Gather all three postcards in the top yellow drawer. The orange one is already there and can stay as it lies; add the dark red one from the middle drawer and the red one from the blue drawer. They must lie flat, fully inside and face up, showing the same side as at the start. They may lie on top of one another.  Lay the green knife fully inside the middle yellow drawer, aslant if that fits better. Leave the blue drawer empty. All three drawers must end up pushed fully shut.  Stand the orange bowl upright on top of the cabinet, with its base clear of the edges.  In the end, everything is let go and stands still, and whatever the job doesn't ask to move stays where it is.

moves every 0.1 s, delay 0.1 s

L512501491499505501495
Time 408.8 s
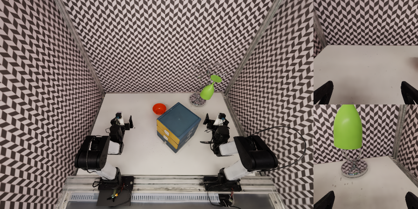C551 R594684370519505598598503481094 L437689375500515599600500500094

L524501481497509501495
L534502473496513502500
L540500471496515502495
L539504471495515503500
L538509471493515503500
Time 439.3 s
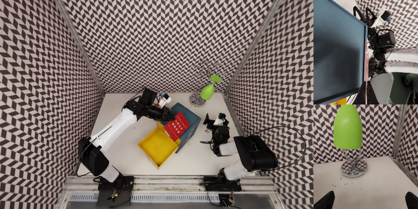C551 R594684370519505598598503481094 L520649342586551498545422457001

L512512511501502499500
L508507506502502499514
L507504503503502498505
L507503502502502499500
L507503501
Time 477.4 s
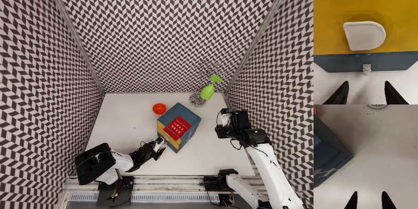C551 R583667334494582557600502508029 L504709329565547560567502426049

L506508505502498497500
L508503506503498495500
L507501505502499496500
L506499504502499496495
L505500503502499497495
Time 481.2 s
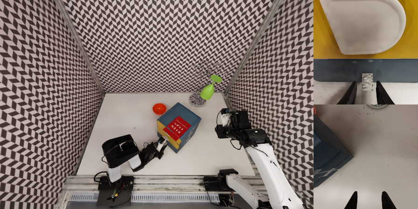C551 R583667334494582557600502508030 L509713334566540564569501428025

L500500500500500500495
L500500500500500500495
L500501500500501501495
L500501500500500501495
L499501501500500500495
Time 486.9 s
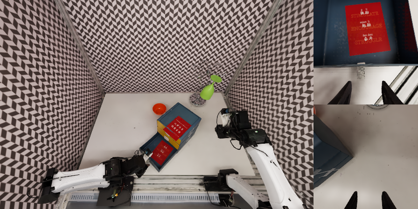C551 R583667334494582557600502508030 L479700301548578539567496426045

L503474523500498504507
L511491530499499504508
L521499530499503502505
L528499529500505498500
L534498532501505495500
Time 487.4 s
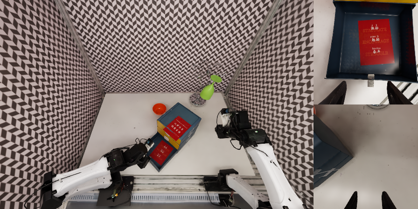C551 R583667334494582557600502508030 L481695310540582539572498431056

L537497535502505493500
L534497532503504493500
L529505527504503493500
L525509522504503493500
L520513520504502495500
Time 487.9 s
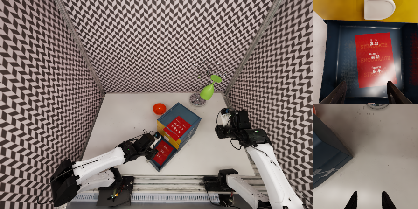C551 R583667334494582557600502508030 L492699321543582537570495429056

L514514516503502496500
L508515511503502497500
L504515507503501498500
L502516504
L500515504
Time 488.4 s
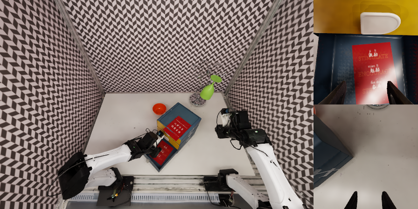C551 R583667334494582557600502508030 L496704325546581537570494428056

L500514503
L499513503
L499514503
L498513502
L497511502
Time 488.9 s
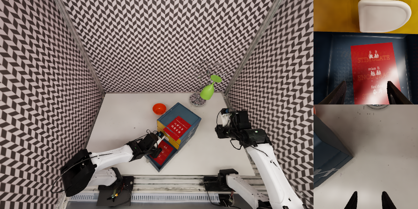C551 R583667334494582557600502508030 L497707325546580538570493428056

L497508501
L497506501
L496507501
L496507500
L496508500
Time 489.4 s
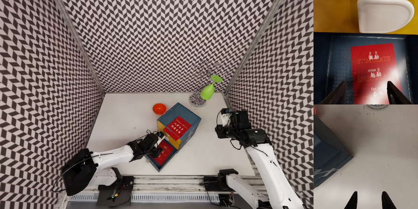C551 R583667334494582557600502508030 L498707325547580538569493428056

L496506500
L497504501
L499501502
hold
hold
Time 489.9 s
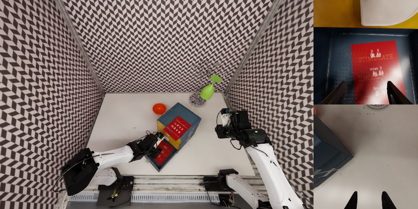C551 R583667334494582557600502508030 L497709325546580538569494428056

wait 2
L499503500
L499506500
L499507499
L500507500
L501506500
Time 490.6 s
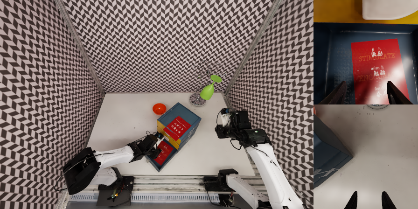C551 R583667334494582557600502508030 L496711325546580538569495428056

L502505501
L502506501
L502506501
L502505501
L501505501
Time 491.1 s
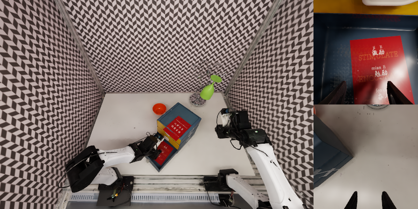C551 R583667334494582557600502508030 L496714325545581538569495428056

L502506501
L501505501
L502505501
L502505501
L502504501
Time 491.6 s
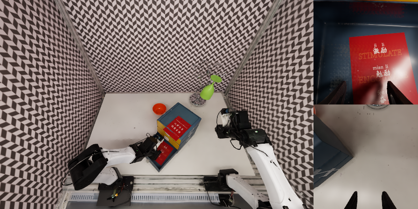C551 R583667334494582557600502508030 L496717325546580538569495428056

L501504500
L501502501
L501502501
L501503500
L501504499
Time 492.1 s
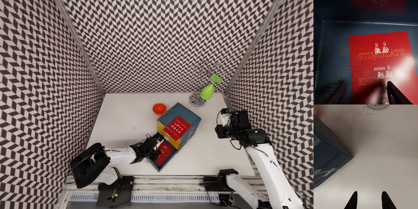C551 R583667334494582557600502508030 L496719325546580539569495428056

L501504499
L500505498
L500500500500500500500
L500500500
hold
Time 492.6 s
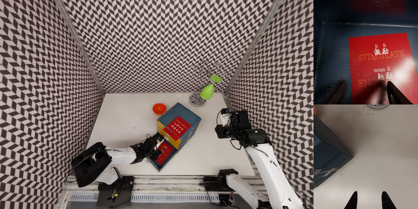C551 R583667334494582557600502508030 L497719326547579540569495428056

hold
L500501499
L500502499
L502502497
L505502494
L508502491
L509502489
L510501488
L510501489
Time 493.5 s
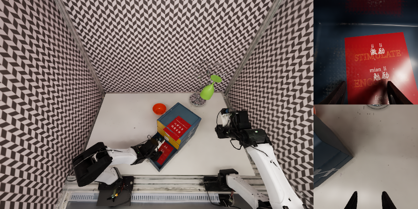C551 R583667334494582557600502508030 L498719324547578541569496427056

L510501489
L509501490
L508501491
L507501492
L507501491
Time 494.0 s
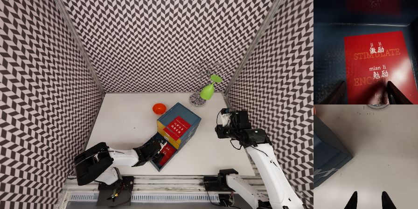C551 R583667334494582557600502508030 L501719322547578540569496427056

L507501491
L505501493
L503501496
L503501496
L503501495
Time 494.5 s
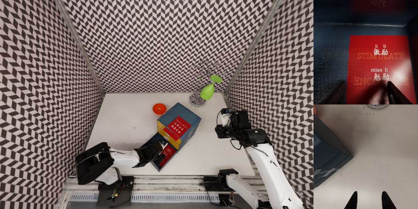C551 R583667334494582557600502508030 L502719320547578541569496428056

L503501496
L502501496
L502501496
L502501496
L502501497
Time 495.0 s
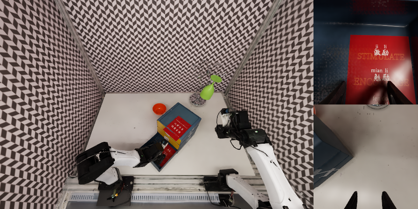C551 R583667334494582557600502508030 L503719320546579541571496429056

L501501497
L501501498
L501501498
L501497498498501498500
L502493498497501496500
L502490498495501495500
L502487499494501494500
L503482502492500491500
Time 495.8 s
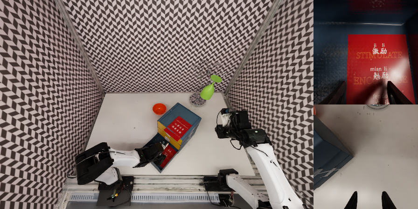C551 R583667334494582557600502508030 L503719318548580536569491428056

L504478506491499487500
L507473507489498484500
L508471508488498482500
L509470507487499480500
L509470506486499478500
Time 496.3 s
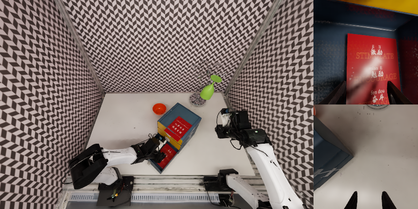C551 R583667334494582557600502508030 L503714318558578522567469433056

L508471505486499478495
L507472505486500477495
L506474506487499477494
L504477508487499477494
L503485505488499478494
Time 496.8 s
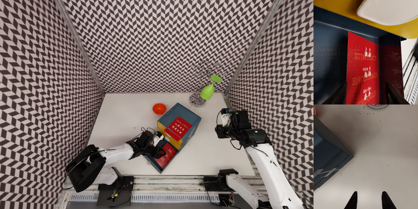C551 R583667334494582557600502508030 L505708318574567507559441444049

L500493501487499480494
L498498501492499485494
L498497505498498489494
L499494509503498492494
L499494511505497495494
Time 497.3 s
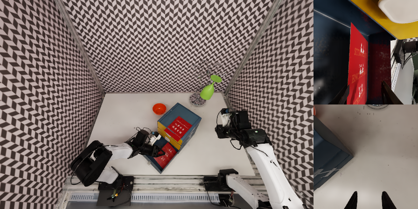C551 R583667334494582557600502508030 L505709315585553495546422458038

L498495511506497497494
L497497511506497498494
L496498511505496498494
L496498511505496499494
L497499509505497499494
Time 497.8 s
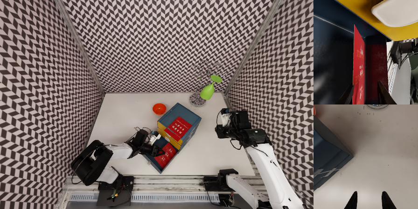C551 R583667334494582557600502508030 L504708317586551496544421457027

L499498507504498500494
L499499505503498500494
L499500504503499501494
L499500502502499501494
L499500501501500500494
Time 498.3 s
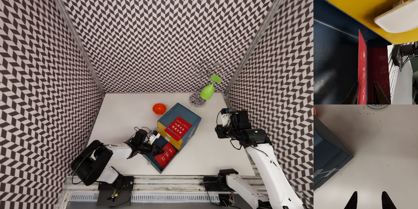C551 R583667334494582557600502508030 L504708318586550499545422456018

L499499500501500500494
L500499500501500500495
L500499499500500500495
L500500499500500500495
L500500499500501500495
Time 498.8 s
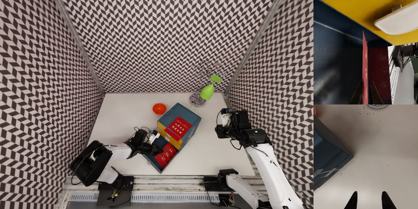C551 R583667334494582557600502508030 L504707318586550500545423455004

hold
hold
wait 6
L497500497499500500500
L493500495498499501500
L489500492498498501500
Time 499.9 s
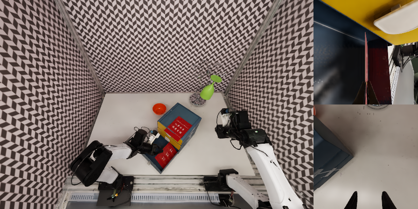C551 R583667334494582557600502508030 L504707318586550500545423455001

L487501491497497501500
L488500492496498501500
L491498494496498501500
L492494495497498501500
L492490494497498500500
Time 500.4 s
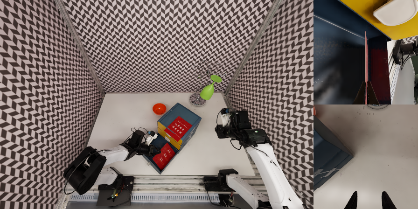C551 R583667334494582557600502508030 L500705316586551502546424455001

L493482496497499500500
L494476497496499500500
L497462498496499500500
L499451498497498500500
L494444491496498500500
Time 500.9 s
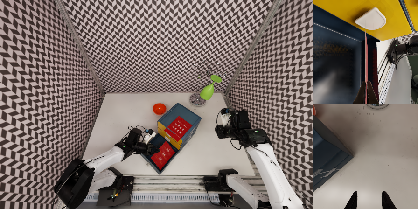C551 R583667334494582557600502508030 L498693316587550503545424453001

L490445483494498501500
L487446479492498503500
L487446479491498504500
L490442484490498504500
L493440488490498504500
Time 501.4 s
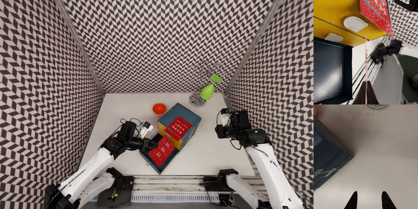C551 R583667334494582557600502508030 L495666312588547505544425451001

L497440493490498504500
L499442496491498504500
L510464507491497503500
L519484517492496503500
L527499525492495503500
